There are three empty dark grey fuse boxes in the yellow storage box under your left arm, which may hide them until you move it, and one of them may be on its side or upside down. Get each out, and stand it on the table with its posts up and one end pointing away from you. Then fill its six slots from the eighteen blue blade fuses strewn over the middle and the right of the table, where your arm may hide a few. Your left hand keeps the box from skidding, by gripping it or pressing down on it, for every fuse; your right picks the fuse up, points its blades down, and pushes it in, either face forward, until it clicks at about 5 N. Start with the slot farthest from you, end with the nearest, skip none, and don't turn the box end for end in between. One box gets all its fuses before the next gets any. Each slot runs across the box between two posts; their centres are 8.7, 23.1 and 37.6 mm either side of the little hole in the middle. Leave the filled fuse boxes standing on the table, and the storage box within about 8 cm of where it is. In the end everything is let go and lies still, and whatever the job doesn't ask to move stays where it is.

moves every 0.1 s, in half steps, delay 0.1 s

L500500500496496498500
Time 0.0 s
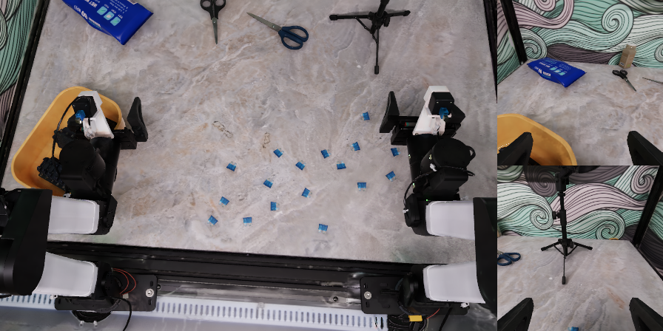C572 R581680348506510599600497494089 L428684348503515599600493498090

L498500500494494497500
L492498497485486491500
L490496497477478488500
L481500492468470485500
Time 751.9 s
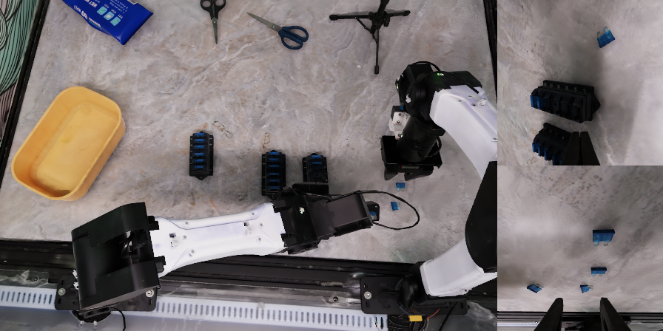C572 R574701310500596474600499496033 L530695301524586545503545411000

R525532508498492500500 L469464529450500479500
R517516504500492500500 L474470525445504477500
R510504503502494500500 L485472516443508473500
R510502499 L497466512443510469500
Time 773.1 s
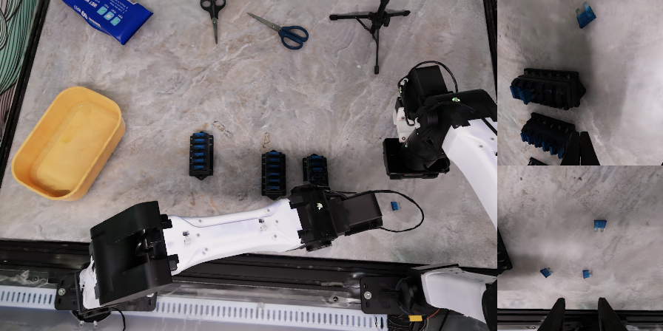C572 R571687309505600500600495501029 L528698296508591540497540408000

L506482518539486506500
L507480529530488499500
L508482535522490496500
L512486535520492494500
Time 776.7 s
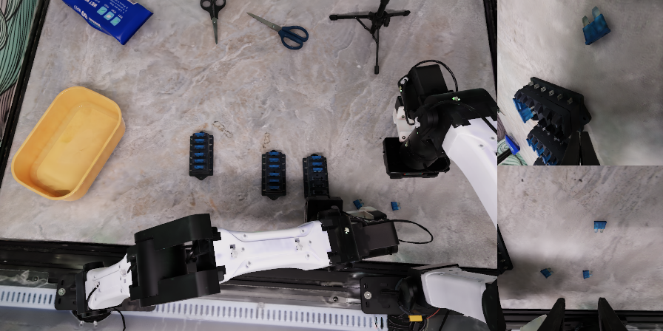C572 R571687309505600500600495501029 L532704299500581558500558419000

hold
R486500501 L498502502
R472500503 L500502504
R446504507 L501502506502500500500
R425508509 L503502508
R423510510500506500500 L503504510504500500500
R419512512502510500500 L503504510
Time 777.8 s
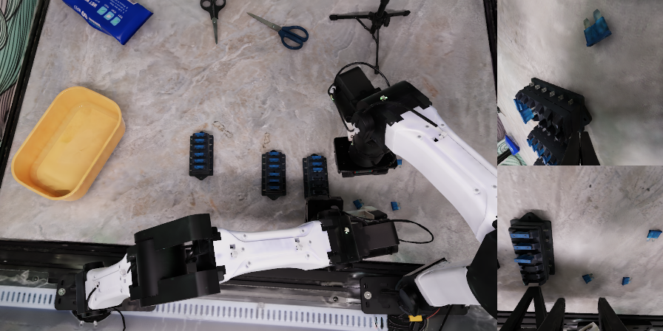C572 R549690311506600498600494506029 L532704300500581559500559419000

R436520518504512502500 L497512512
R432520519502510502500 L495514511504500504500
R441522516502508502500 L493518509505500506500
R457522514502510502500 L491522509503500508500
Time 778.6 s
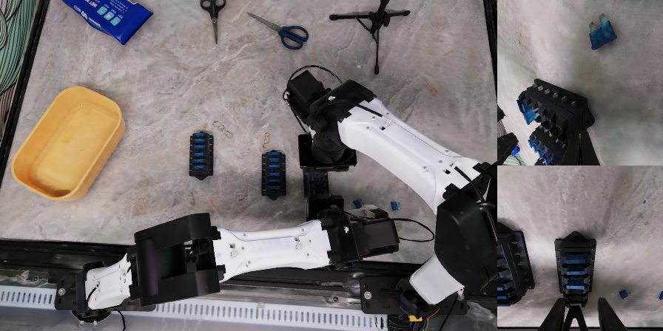C572 R535696315505600499600495502029 L533704300501581559501559419000

R494512501 L489538507501500512500
R498510498 L488536505501500512500
R498510498 L488536505501500512500
R500510496 L491536507501500510500
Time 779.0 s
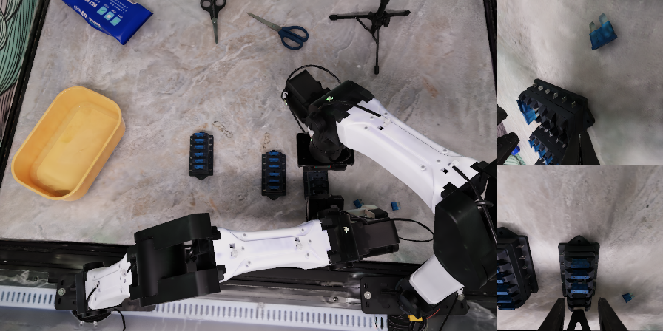C572 R534696316504600500600496501029 L533704300501580559501559420000

R500510496 L491536507501500510500
R502508496 L491532507501500508500
R504506498 L490526501499500508500
R504502498 L489520495497500506500
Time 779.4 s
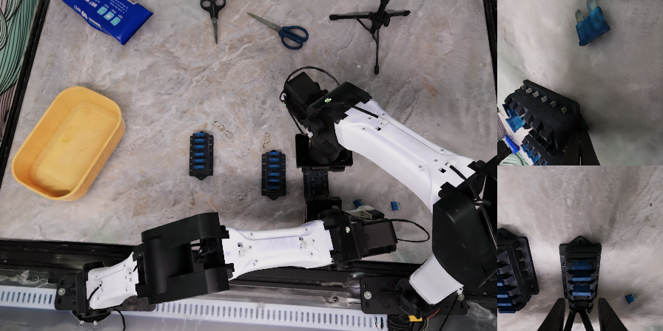C572 R534697316505600500600495500029 L532708301498580559499559420000

L489520493495502507500
L487524491493502509500
L485528487491502509500
L483534486489502511500
L480536484489502511500
L478540482487502513500
L476544478485502514500
L476546478485502514500
L476546478485502514500
L476544478485502514500
L476546478485502516500
L476544478485502514500
L476544480485502514500
L476544480485502514500
L476544480485502514500
L476542480487502513500
R500500500500500500481 L476544480485502514500
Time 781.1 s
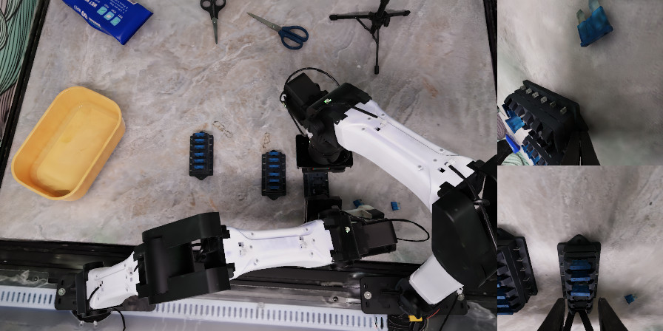C572 R534697315505600500600495500029 L532708301498580560499560420000

R498502502500500502481 L476544480485502514500
R498504502498500500487 L476544480485502514500
R496506502 L476542480487502513500
R496508502 L476542480485502514500
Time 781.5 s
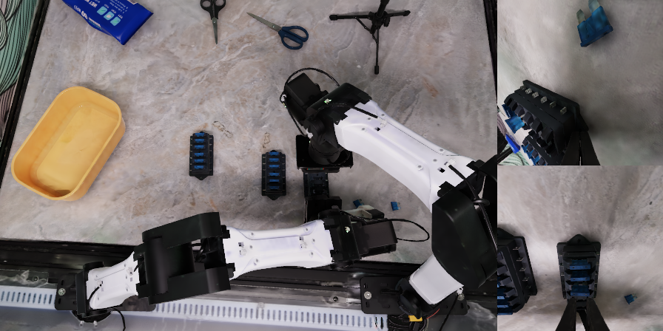C572 R534697315505600500600495500007 L532708301498580560499560420000

R498510502 L476544480485502514500
R498512502496500498500 L476544480485502514500
R498514500 L476544480485502514500
R500520498494500499500 L476542480487502513500
R500522496494500497500 L476544480485502514500
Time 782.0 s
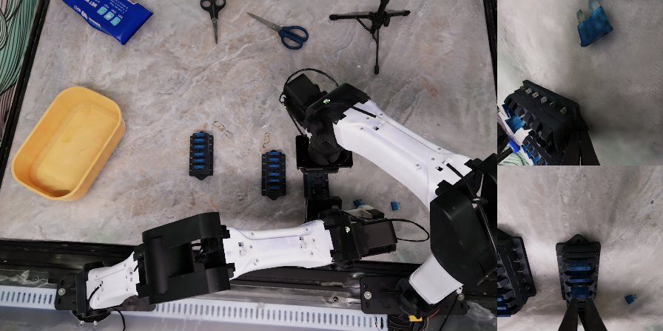C572 R534698315506600499600494500006 L532708301498580560499560420000

R507538487489500495500 L474544480485502514500
R510548481485500493500 L476544480485502514500
R510548479485500493500 L476544480485502514500
R514556475481500492500 L476544480485502514500
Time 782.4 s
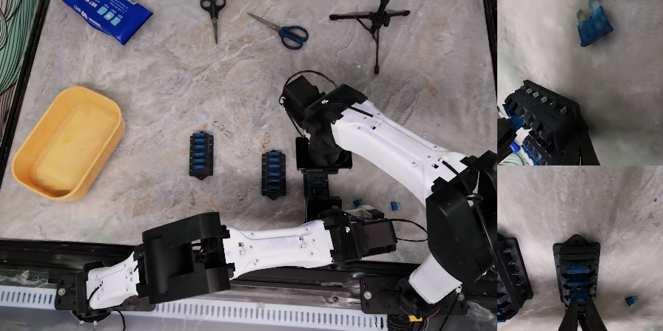C572 R534700315507600498600493500006 L532708301498580560499560420000

R517562468479500490500 L476544480485502514500
R519568464477500488500 L476544480485502514500
R520572462475500486500 L476544480485502514500
R520574462475500486500 L476544480485502514500
R520572462475500486500 L476544480485502514500
R522576460473500487500 L476544480485502514500
R524582455472500485500 L476544480485502514500
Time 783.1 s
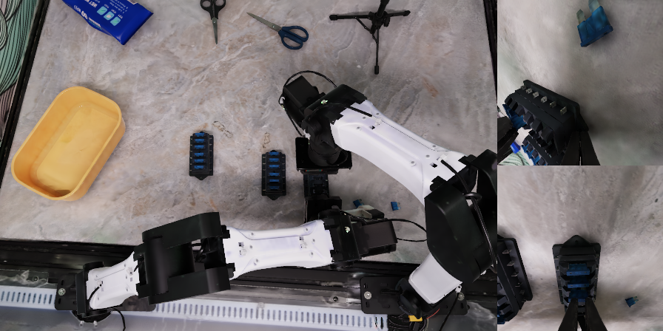C572 R534700315507600497600493500006 L532708301498580560499560420000

R526582453470500485500 L476544480485502514500
R526576453473500487500 L474544480485502514500
R526576453473500487500 L476544480485502514500
R526576453473500487500 L476544480485502514500
R526576453473500487500 L474544480485502514500
R526576453473500487500 L476544480485502514500
R526576453473500487500 L476544480485502514500
R526576453473500487500 L476544480485502514500
R526576453473500487500 L476542480485502514500
R520564462477500488500 L476542480485502514500
R515554472481500490500 L476542480485502514500
R509528485491500495500 L476544480485502514500
R502504500500500500500 L476542480485502514500
R502496504502500502500 L476544480485502514500
R518466496 L491500491494500501500
R531436489498500502500 L508458503503500488500
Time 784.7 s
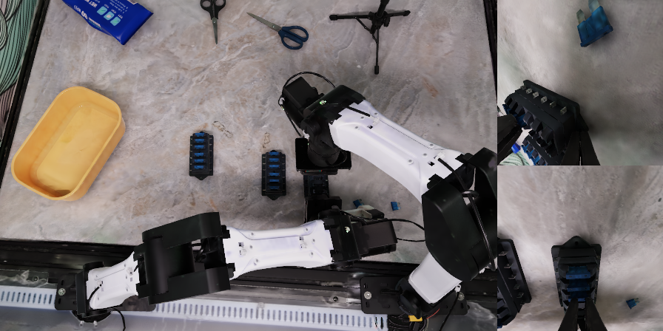C572 R534701315507600497600493500005 L532708301498580560499560420000

R557434484492500503500 L506452499503500486500
R577444488486500503500 L505448493502500484500
R578462492482498504500 L503446492502500484500
R574484501482494504518 L507432487502500478500
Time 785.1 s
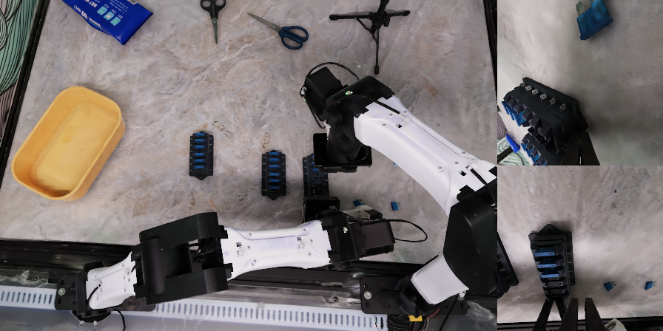C572 R544694313508599493600492497005 L531708301498580560499560420000

R571494509485492508518 L509422485503500474500
R572502521487492509510 L508414481503500472500
R550502517491492509500 L513424485503500474500
R546512520489490509511 L511432489498500476500
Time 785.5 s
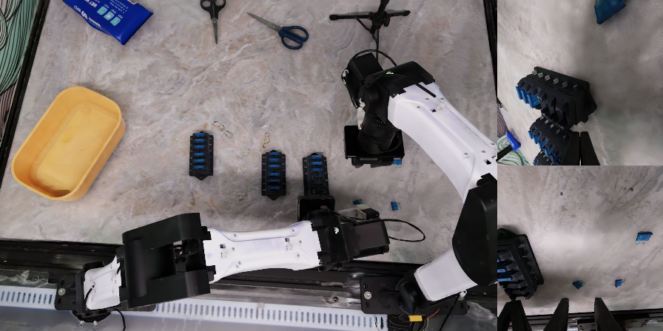C572 R558693315507599486600493496023 L529702300501580561502561420000

R551520525489490509511 L507440493492498477500
R562526534487492509506 L502440498488498477500
R549520529491494507500 L506442495490500479500
R543526532493492507500 L501444508484500477500
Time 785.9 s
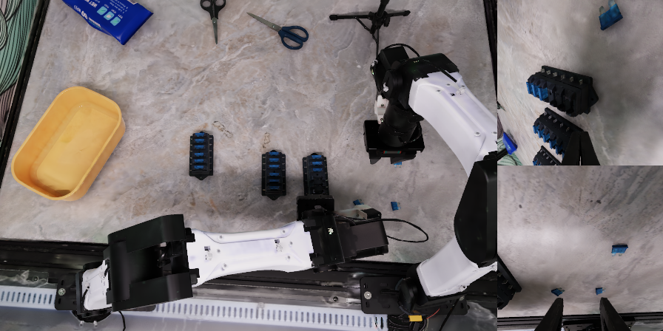C572 R567697318505598480600495496033 L529698299505581558505558419000

R545534532491492507500 L495448515478500476500
R552542537491494509500 L492450519473500474500
R550546535491496507500 L494448525465502469500
R537544530493496507500 L499450526460504466500
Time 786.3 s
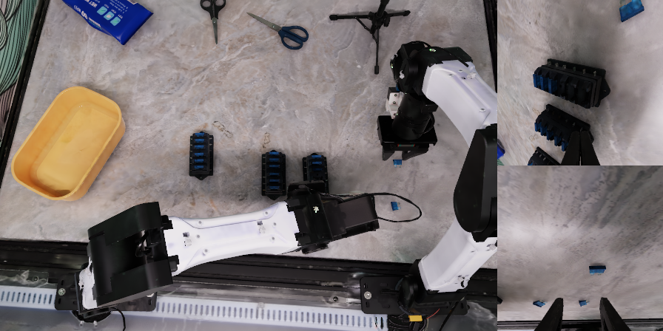C572 R575702322503596474600497497033 L525696303508587549511548413000

R518528524497494506500 L503454528454506462500
R508514517501494506500 L505458526454508462500
R501504514502496504500 L508460521452508461500
R501502512 L512458519452510459500
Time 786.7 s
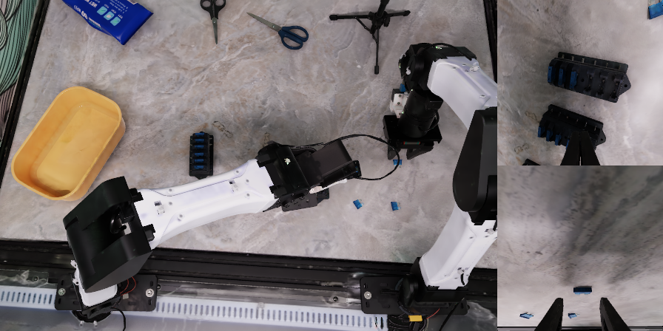C572 R578707324502596471600498499033 L521695311516594529519526405000

R501500512 L516452519453510456500
R501500512 L518448522453510456500
R501502510 L528456521454512458500
R501504506 L534470523452512461500
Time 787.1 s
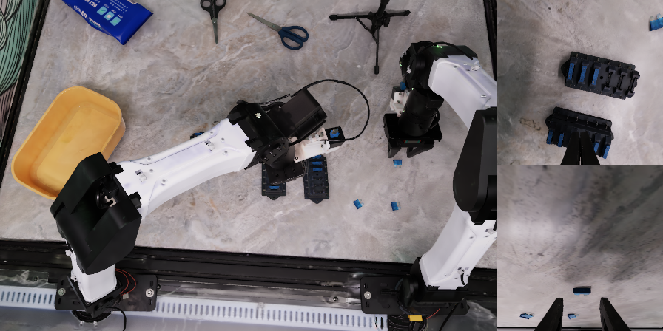C572 R579706325502596472600498499033 L519693319531595508523500403000

R498504500 L540488522450512463500
L546494522448512465500
L551492525448512463500
L553486527450510463500
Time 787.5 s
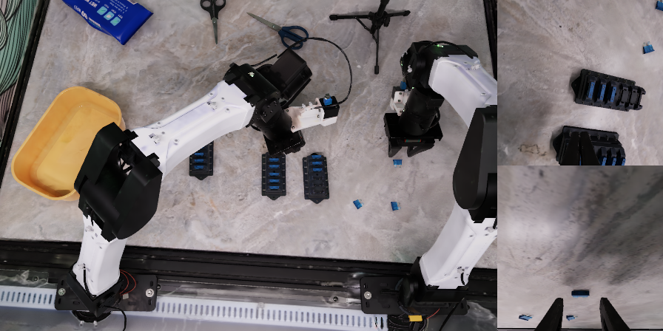C572 R579707325501596472600498500033 L522696328544589486522475406000

L548488515454510464500
L543488504459508468500
L536492482469508475500
L531490473480508480500
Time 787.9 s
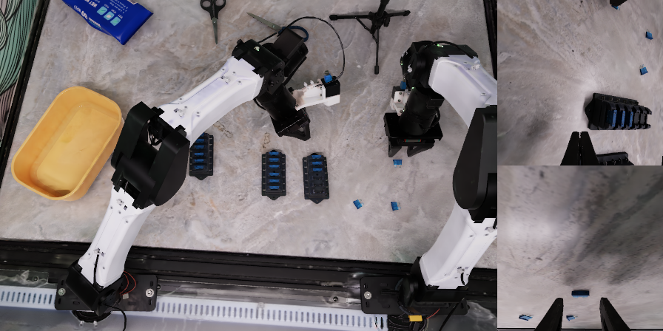C572 R579707325501596472600498500033 L528701335554579469517454413000

L525484471488508483500
L524484478492506485500
L520492480495504486500
L522496480497504488500
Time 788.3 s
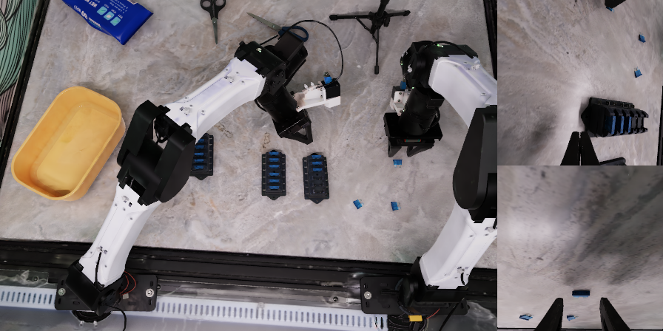C572 R579707325501596472600499499033 L529703333556575465515449416000

L522492482497504488500
L524486482499504488500
L524486482499504488500
L522486482497504488500
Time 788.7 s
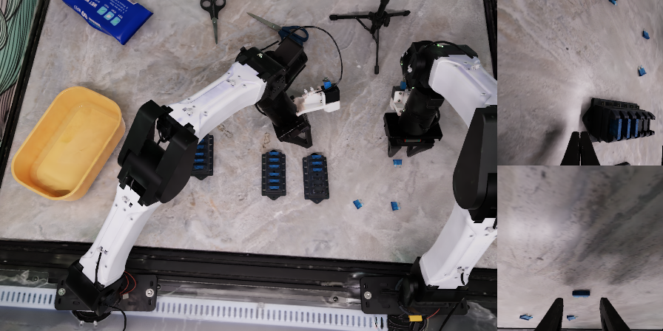C572 R579707325501596472600499499033 L529706332555575464515448416000

L523480484497504488500
L523476486499504488500
L521476486497502488500
L519476486497502488500
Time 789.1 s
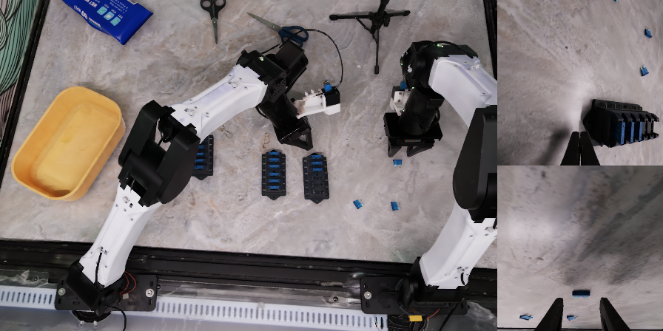C572 R579707325501596472600499499033 L530707331556575464514448416000

L519474486497502488500
L519472488497504488500
L519472490499504490500
L514474495501502492500
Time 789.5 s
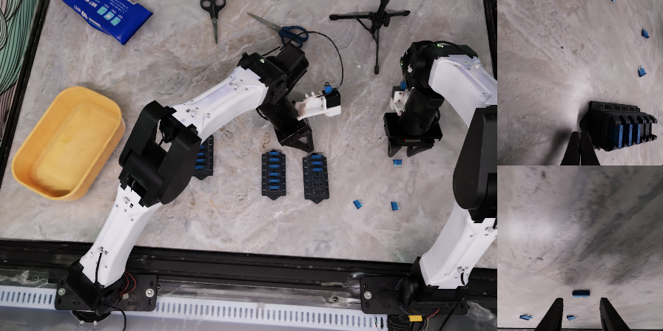C572 R579707325501596472600499499033 L531707330556573462513446417000

L510478501501500494500
L505480506
L503482506
L501482506
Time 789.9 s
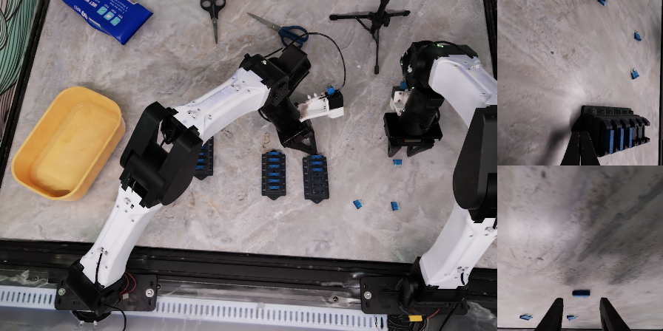C572 R579707325501596472600499499033 L532707329558572460512445417000

L501484506
L501486506
L501492506
hold
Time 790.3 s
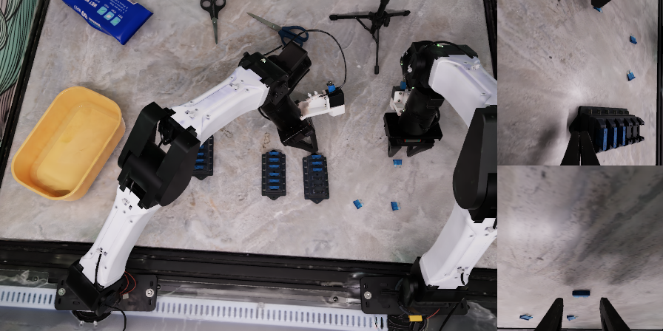C572 R579707325501596472600499499033 L532704329559571461511446417000

L498504500
L498506500
L498506498
L498506498
L498506500
L498506500
L498506500
L500506500
L498506500
L498506500
R500502500 L500506498
R500502498 L504506496500502500500
R500506496 L503506494
R499508494 L505508491498502498500
R499512492 L505510489
R499516490 L505512487494502499500
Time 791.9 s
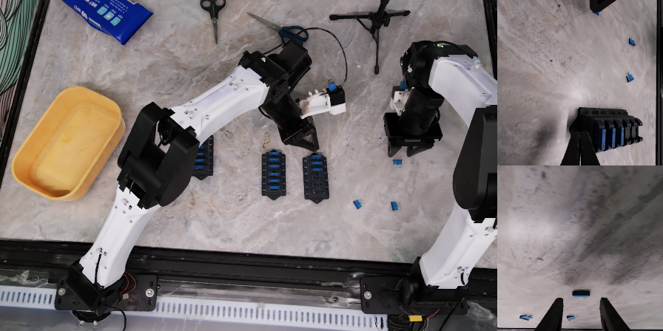C572 R579707325501596472600499499033 L533703330559571462511447416000

R499518492 L505516485494504501500
R499518494 L502518484492504501500
R500516496 L502522484492502501500
R500514496 L503526486492502501500
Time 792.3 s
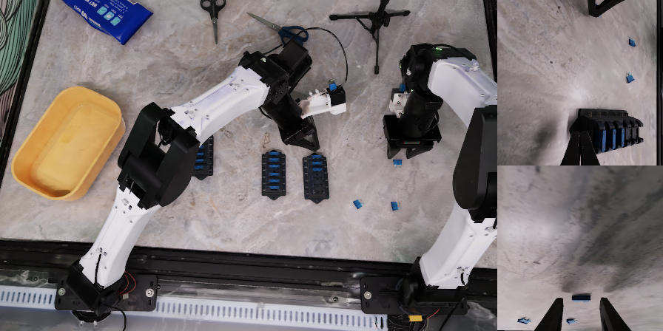C572 R579708325501596472600499499033 L533703330559571462510447416000

R499512494 L503530486490502503500
R499512494 L500534482490502503500
R499510494 L500538482488502505500
R501510492 L500538484490502503500
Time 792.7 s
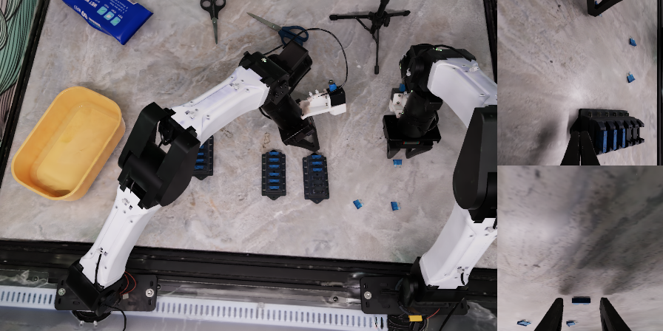C572 R579709325501596473600499499033 L533704330559571462510447416000

R501508494 L498536484490502503500
R500506496 L500532484490502503500
L500530484490502503500
L498530484490502503500
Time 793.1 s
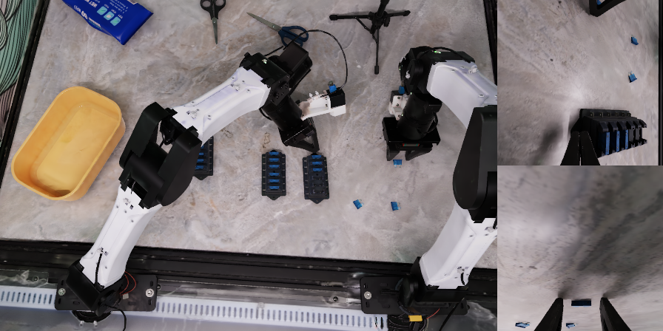C572 R579710324501596472600499499033 L533705329559571462511446416000

L500528484490502503500
L501528486490502503500
L497532488492502505500
L491530493497500506500
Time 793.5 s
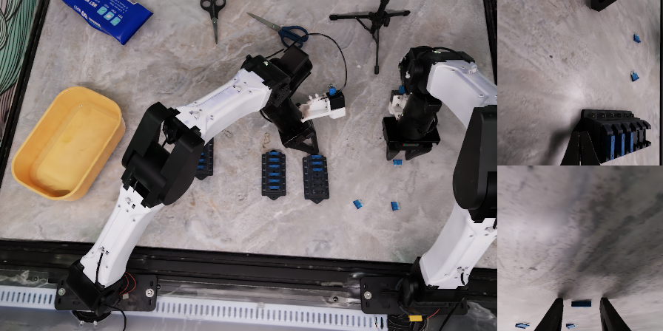C572 R579710324501596472600499499033 L533707328558570459510444418000

L488528499501500510500
L484534500501500512500
L480538500501500514500
L480542500502498516500
L476546500502498518500
L474552501502498520500
L472554501502498520500
L472554501502498520500
L472554501502498520500
L472552501502498520500
L472552501502498520500
L472552501502498520500
L474552501502498520500
L472552501500498520500
L472552501502498520500
L488506503505500506500
L505458508507500493500
L501452512511500491500
L499446514513500491500
L496426520517500486500
L493408527521500484500
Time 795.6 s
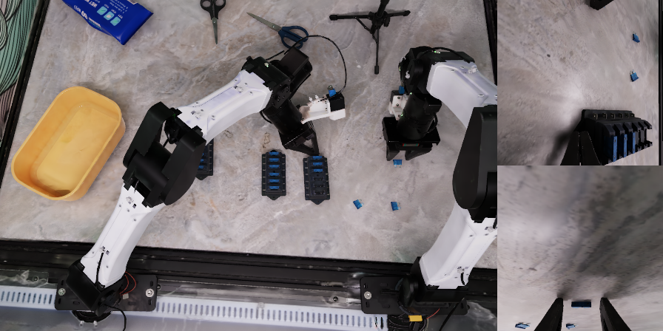C572 R579710324501596472600499499033 L533707328559570459510443418000

L494414523519500486500
L494430519515500490500
L495464511508500497500
L496488504504502502500
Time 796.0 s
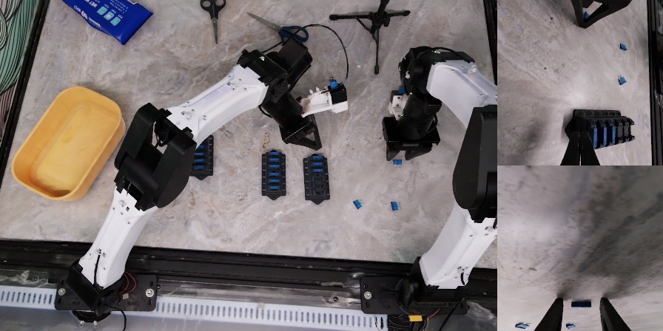C572 R579710324501596472600499499033 L534700329561569462507447416000

L498494502
L498502502502502504500
L496512500
L496516500501500506500
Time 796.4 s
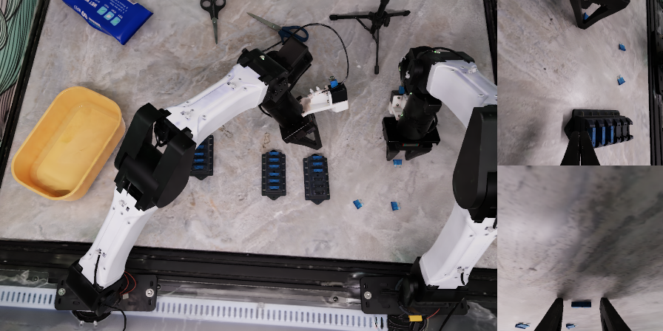C572 R579710324501596472600499499033 L534700329561569462508447416000

L496520498501500508500
L498520498501500508500
L498522498501500508500
L498520498503500508500
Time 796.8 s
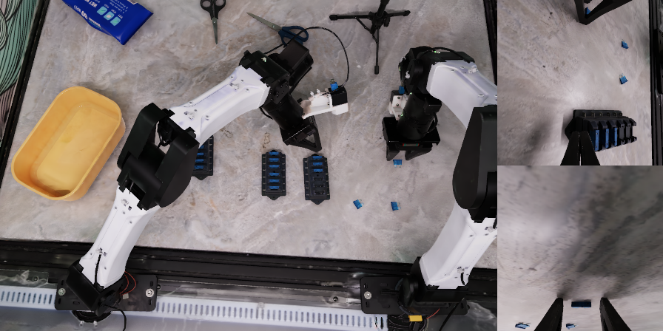C572 R579710324501596472600499499033 L534702328560569460508446416000

L496514502503500506500
L496508504505498506500
L494508505505498506500
L495508507505498506500
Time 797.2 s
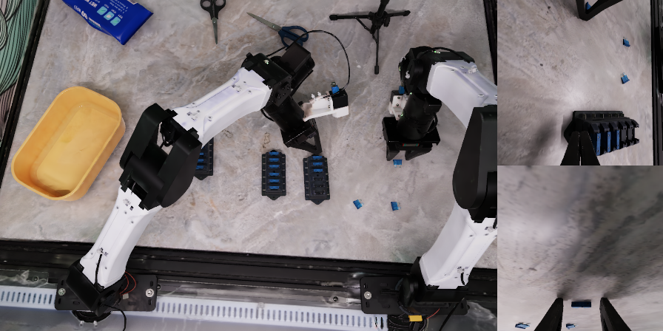C572 R579710324501596472600499499033 L534703328560570460508445417000

L494508505503500506500
L494508505503500506500
L496506504
L498502504
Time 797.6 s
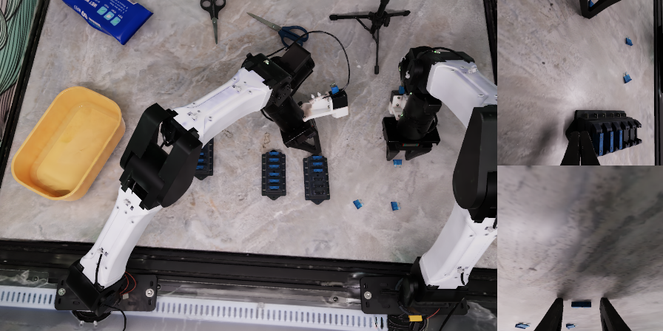C572 R579710324501596472600499499033 L534704328559571460509446417000

L498498504
hold
hold
hold
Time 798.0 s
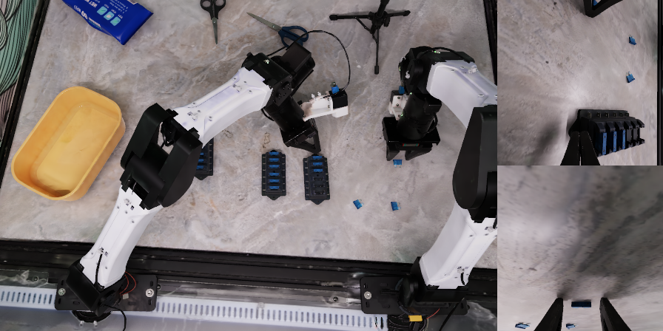C572 R579710324501596472600499499033 L534704329558572461510447416000

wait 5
L502500498
L503502494
L503506492498502498500
L505512489496502498500
L503518490494502501500
L503522490494500501500
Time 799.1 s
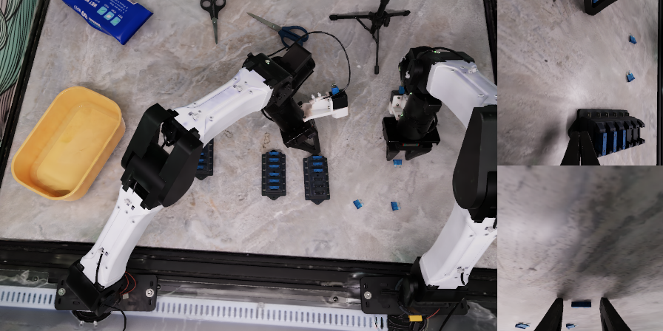C572 R579710324501596472600499499033 L533705328557572461510446416000

L501520490
L503514492496500500500
L503510492
L503508492
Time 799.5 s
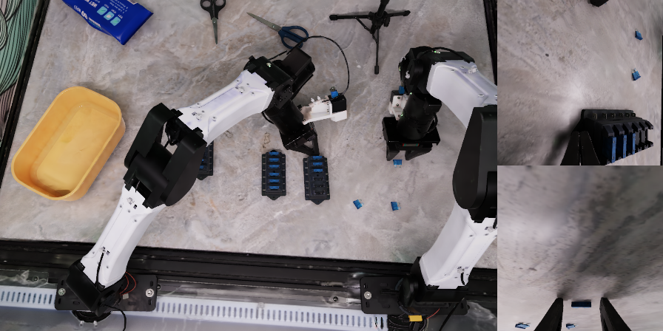C572 R579710324501596472600499499033 L533708328556572459510445417000

L503506494
L503506494
L503506494
L503506494
L497514494496500502500
L494522497497500506500
L492522497499500506500
L488528499499498508500
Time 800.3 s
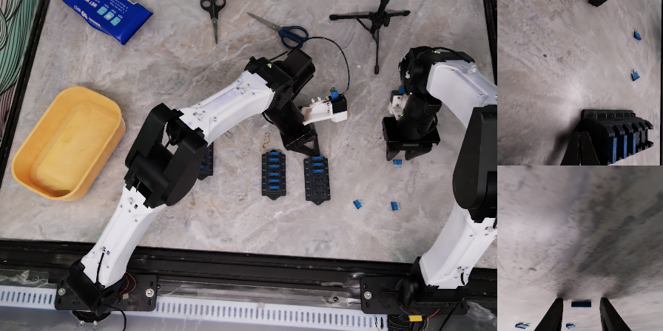C572 R579710324501596472600499499033 L534708327557571459510444418000

L484534500499498512500
L480540500499498514500
L480542500499498514500
L476546500500498516500
L474552501500498518500
L472554501500498520500
L472554501500498518500
L472552501500498518500
L474552501500498518500
L474552501500498518500
L474552501500498518500
L474552501500498518500
L472552501500498518500
L472552501500498518500
R500500500500500500474 L474552501500498518500
R500500500500500500474 L474552501500498518500
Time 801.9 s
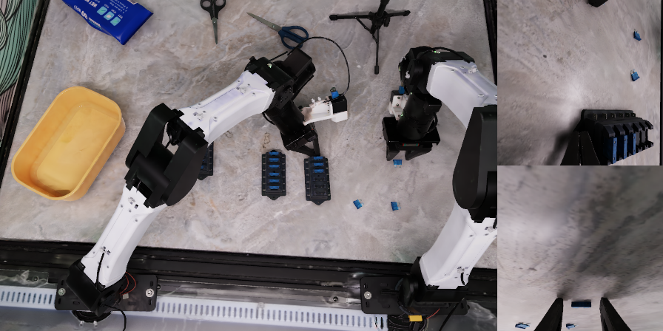C572 R579710324501596472600499499027 L534708327557571459510444418000

R500500500500500500487 L474552499500498518500
R500500500500500500491 L474552499500498518500
R500500500500500500491 L474552501500498518500
R500500500500500500491 L474552501500498518500
R498492500506500501490 L472552501500498518500
R498486500510500501490 L474552501500498518500
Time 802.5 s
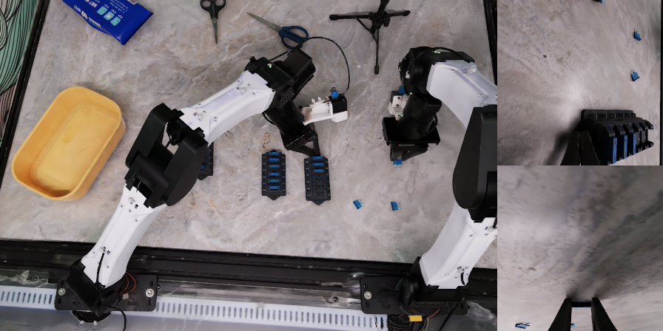C572 R579710324501596472600499499017 L534708327557571459510444418000

R492464497526500499490 L474552501500498518500
R485444495538500500490 L474552501500498518500
R473424495552500501490 L474552501500498518500
R463412510564498500490 L472552501500498518500
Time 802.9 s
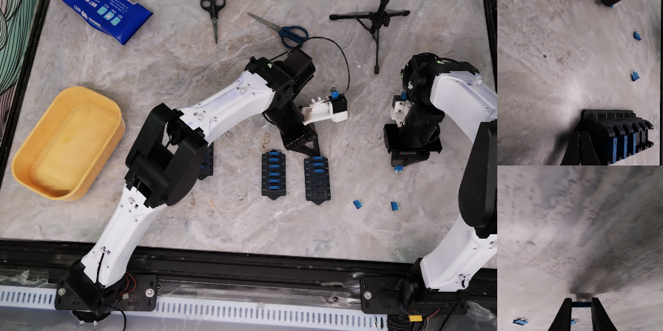C572 R578707320501598478600499499017 L534708327557571459510444418000

R450418507568498499490 L474552501500498518500
R444426504566500499490 L474552501500498518500
R438434500566502499490 L472552501500498518500
R436436500566504501490 L472552501500498518500
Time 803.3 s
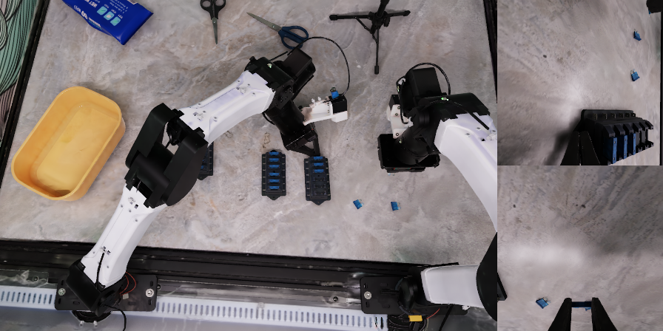C572 R569697315501600506600499502017 L534708327557571459510444418000

R459450514552508501490 L474552501500498518500
R459452514554510501490 L474552501500498518500
R451452511558512500490 L474552501500498518500
R459458508550508499490 L474552501500498518500
